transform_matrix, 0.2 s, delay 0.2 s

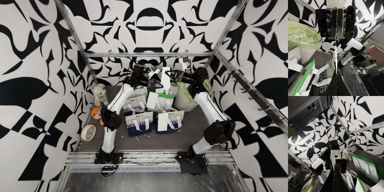R 402 -99 484, 29 95 12, 79 -17 -59, 0. L 353 -67 408, -28 -95 -10, -80 18 58, 0. Camera -118 61 893, 63 -2 -78, -1 -100 1
right matrix: 0.539 0.792 0.288 0.402 -0.262 -0.167 0.951 -0.099 0.801 -0.587 0.117 0.484; gripper: 0.000
left matrix: 0.533 -0.798 -0.283 0.353 -0.244 0.175 -0.954 -0.067 0.810 0.577 -0.101 0.408; gripper: 0.000

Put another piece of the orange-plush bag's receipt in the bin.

right matrix: 0.534 0.792 0.296 0.409 -0.270 -0.172 0.947 -0.098 0.801 -0.586 0.122 0.485
left matrix: 0.542 -0.796 -0.270 0.356 -0.243 0.159 -0.957 -0.067 0.804 0.584 -0.107 0.404
